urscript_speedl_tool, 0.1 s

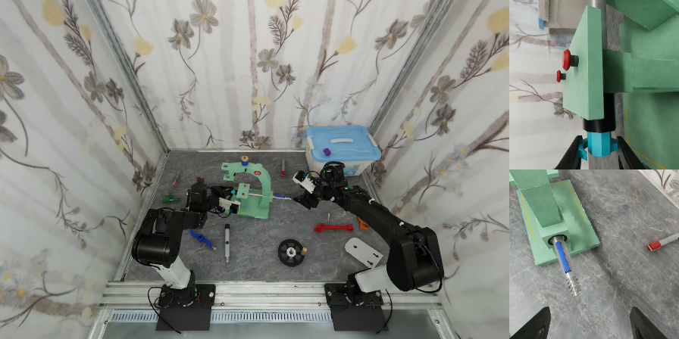R 190 740 475, -60 68 43, 52 -8 85, 69. L -109 793 517, 65 35 68, -9 92 -38, 30. Camera 897, 0 78 63, 100 0 0

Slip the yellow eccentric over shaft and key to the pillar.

speedl(in_tool([-0.049, 0.068, -0.013, -0.50, -0.03, 0.48]), a=5) # right
rq_move(71) # right
speedl(in_tool([0.000, 0.000, 0.000, 0.00, 0.00, 0.00]), a=5) # left
rq_move(209) # left
